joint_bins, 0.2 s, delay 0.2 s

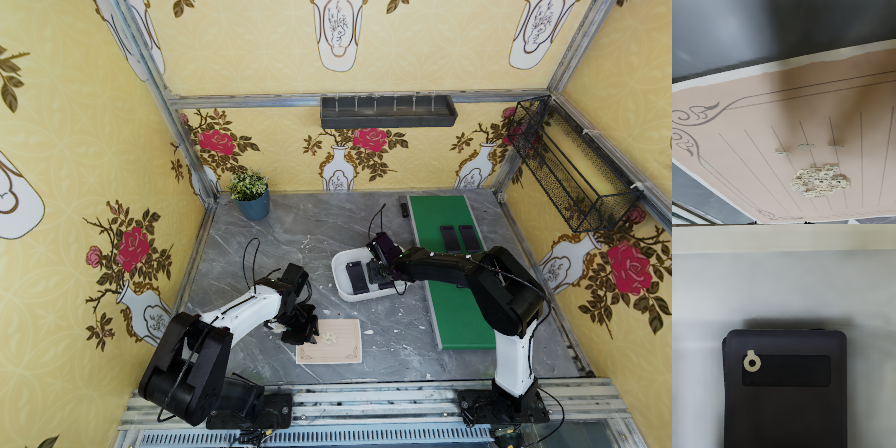R joints 38 115 70 -20 14 26, 379 -59 29, 48 6 -87, 15 -99 1, 69. L joints -23 82 39 -45 25 -98, 168 154 48, -12 -40 -91, 96 -28 -1, 19. Camera -119 85 871, 64 0 -77, -2 -100 -2

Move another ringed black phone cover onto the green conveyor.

128 128 128 129 129 128 77 128 128 128 128 128 128 55
